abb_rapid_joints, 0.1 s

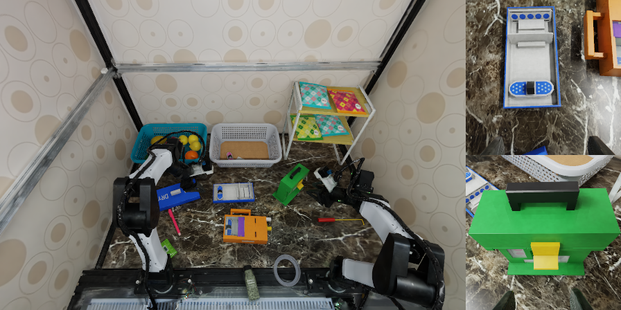R joints -15 72 39 -21 -46 -45, 310 -264 136, 58 59 -57, 71 -71 -1, 46. L joints -2 105 81 -65 40 88, 340 186 129, -1 -64 -77, -100 -1 2, 65. Camera -122 65 875, 64 0 -77, 0 -100 0
T_ROB_R: MoveAbsJ [-14.8,71.8,39.2,-21.2,-45.7,-45.0], vmax, fine, tool0;
T_ROB_R: g_MoveTo 45.8;
T_ROB_L: MoveAbsJ [-1.9,104.7,81.1,-65.1,39.5,87.6], vmax, fine, tool0;
T_ROB_L: g_MoveTo 65.2;

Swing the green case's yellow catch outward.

T_ROB_R: MoveAbsJ [-10.9,75.1,36.3,-11.3,-42.0,-39.7], vmax, fine, tool0;
T_ROB_R: g_MoveTo 46.4;
T_ROB_L: g_MoveTo 66.3;
